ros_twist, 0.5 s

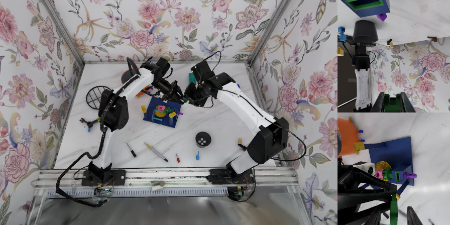R 312 -92 205, 29 38 -88, -39 -79 -47, 32. L 326 -71 175, -38 -78 -50, 88 -47 7, 20. Camera -159 4 903, 50 -1 -87, -1 -100 0

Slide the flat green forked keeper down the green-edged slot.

right_twist: {linear: {x: -0.001, y: 0.000, z: 0.000}, angular: {x: 0.00, y: -0.01, z: 0.00}}
right_gripper: {position: 0.000}
left_twist: {linear: {x: 0.001, y: 0.001, z: -0.001}, angular: {x: 0.00, y: 0.00, z: 0.00}}
left_gripper: {position: 0.000}
